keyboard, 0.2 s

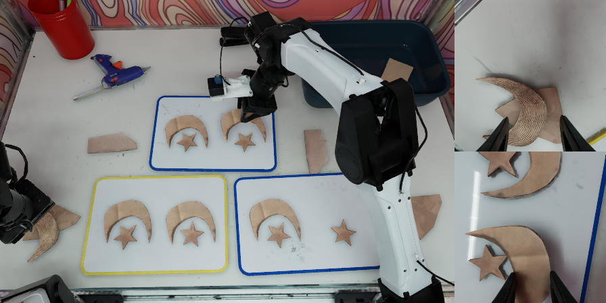R 33 671 440, -37 93 -6, -13 1 99, 36. L -401 668 192, -23 96 17, 60 1 80, 54. Camera 718, -1 89 45, 100 1 0

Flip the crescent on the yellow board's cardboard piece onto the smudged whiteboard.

R> f4 x10 L> f6
